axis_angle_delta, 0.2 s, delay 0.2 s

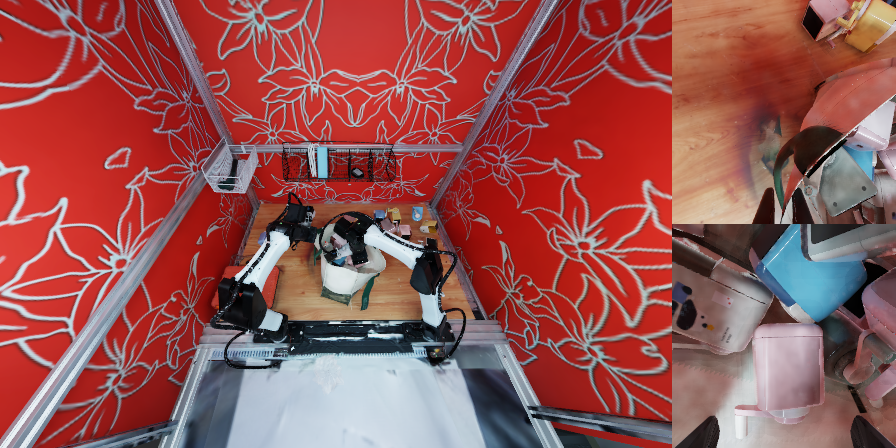R 296 -22 129, 21 -9 -97, 96 23 19, 80. L 354 180 198, 51 -29 -81, -32 -94 13, 10. Camera -149 80 879, 64 -1 -77, -1 -100 1

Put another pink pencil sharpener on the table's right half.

right position: 1.0 -0.3 -2.6; rotation: -0.80 0.60 -0.05 3.0; gripper: 8.0
left position: 0.0 0.0 0.0; rotation: 0.56 0.82 -0.08 0.1; gripper: 0.0
